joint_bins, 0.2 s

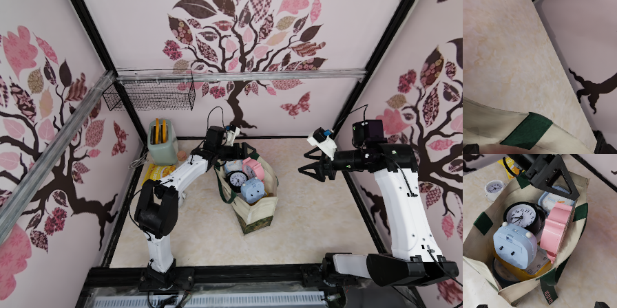R joints -1 76 98 -79 -47 -44, 267 -187 379, 38 73 -57, 86 -51 -7, 70. L joints -24 109 87 -10 39 -31, 432 -18 241, 33 -85 -42, -46 -53 72, 79. Camera -116 60 891, 64 -1 -77, -2 -100 -1

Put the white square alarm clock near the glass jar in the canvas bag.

128 128 128 128 128 128 196 138 135 171 72 123 152 228
